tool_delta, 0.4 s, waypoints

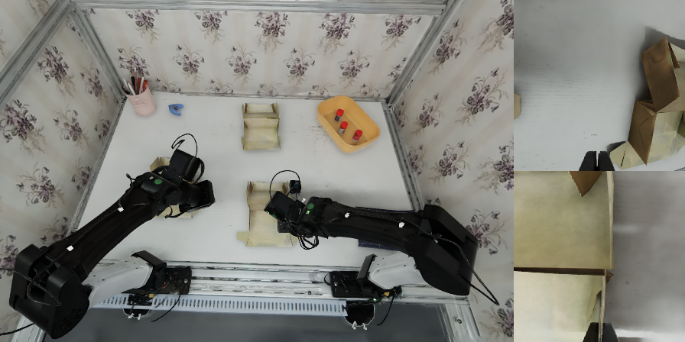R 110 789 295, -4 92 38, 100 5 0, 2. L -130 725 332, 39 88 27, 90 -43 10, 0. Camera 832, 1 86 51, 100 -1 0

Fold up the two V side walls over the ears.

R500500500500500500498 L500503497498500502500
